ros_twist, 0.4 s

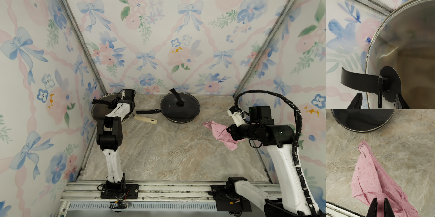R 232 -264 289, 53 19 -82, 34 -94 0, 9. L 518 418 149, 44 77 -46, 5 -54 -84, 46. Camera -118 78 882, 63 -1 -77, 1 -100 1

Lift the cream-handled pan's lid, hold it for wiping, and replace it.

right_twist: {linear: {x: 0.000, y: 0.000, z: 0.000}, angular: {x: 0.00, y: 0.00, z: 0.00}}
right_gripper: {position: 0.000}
left_twist: {linear: {x: 0.008, y: 0.015, z: -0.012}, angular: {x: 0.00, y: 0.01, z: 0.00}}
left_gripper: {position: 0.038}
